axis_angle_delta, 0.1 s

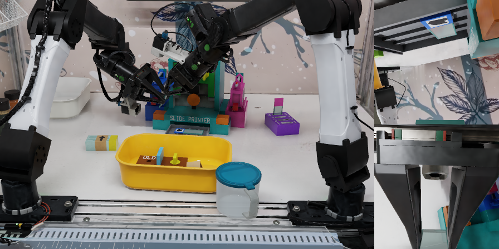R 356 38 143, 40 61 -69, 91 -36 20, 42. L 374 66 110, -23 -84 -49, 91 -37 20, 25. Camera -704 -27 467, 93 2 -37, 3 -100 0

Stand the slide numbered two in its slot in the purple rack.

right position: 0.0 0.1 0.0; rotation: 0.98 -0.09 -0.17 0.6; gripper: 4.2
left position: 0.0 0.0 0.0; gripper: 2.0
